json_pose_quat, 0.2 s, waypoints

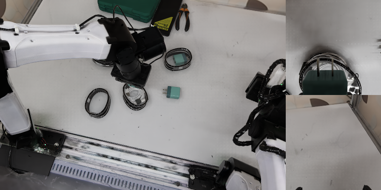R 297 -370 145, 88 -20 -42, -22 -97 0, 59. L 238 21 93, 19 -4 -98, -14 -99 1, 38. Camera -85 -81 698, 42 10 -90, 22 -98 0
{"right": {"position": [0.297, -0.370, 0.145], "rotation": [0.059, 0.837, -0.096, 0.535], "gripper": 0.059}, "left": {"position": [0.238, 0.021, 0.093], "rotation": [0.014, 0.993, -0.070, 0.096], "gripper": 0.038}}

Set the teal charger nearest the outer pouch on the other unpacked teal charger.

{"right": {"gripper": 0.060}, "left": {"position": [0.236, -0.014, 0.097], "rotation": [0.004, 0.994, -0.058, 0.096], "gripper": 0.027}}
